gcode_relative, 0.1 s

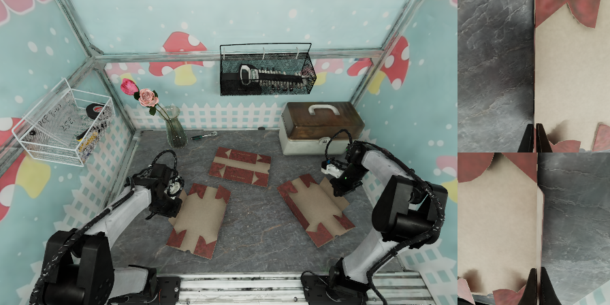R 311 -397 69, -5 3 -100, 39 -92 -5, 1. L 242 252 61, 9 -12 -99, -27 -96 9, 2. Camera -52 41 797, 62 0 -78, -1 -100 0

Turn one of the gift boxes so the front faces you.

T1 G91 G1 X-2.1 Y3.2 Z-1.0 A0.0 B0.2 C-3.7 S0.0
T2 G91 G1 X-3.8 Y-1.2 Z-0.9 A-0.1 B-0.1 C2.6 S0.0
